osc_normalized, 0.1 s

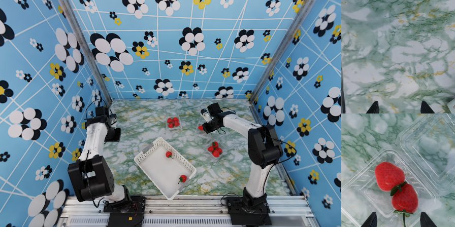R 426 -166 66, 35 11 -93, 45 -89 7, 47. L 300 393 153, 25 8 -96, 4 -100 -7, 46. Camera -117 71 885, 63 1 -77, 0 -100 -1

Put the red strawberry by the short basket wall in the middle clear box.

[-0.068, 0.042, 0.019, -0.012, 0.031, 0.023, 0.01, 0.000, 0.000, 0.000, 0.000, 0.000, 0.000, 0.02]
